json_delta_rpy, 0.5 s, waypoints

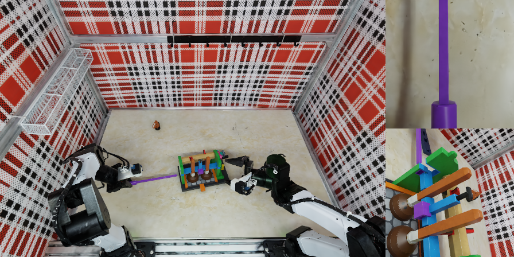R 246 -76 177, 37 89 -26, 61 -2 79, 78. L 239 325 94, 11 -45 -89, -98 -20 -2, 16. Camera -121 64 886, 64 -1 -77, -1 -100 0

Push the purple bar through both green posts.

{"right": {"rotation": {"roll": 0.0, "pitch": 0.0, "yaw": 0.1}, "grip": 0.87}, "left": {"position": {"x": -5.6, "y": -7.3, "z": 3.0}, "rotation": {"roll": -2.3, "pitch": 0.9, "yaw": 0.1}, "grip": 0.00}}
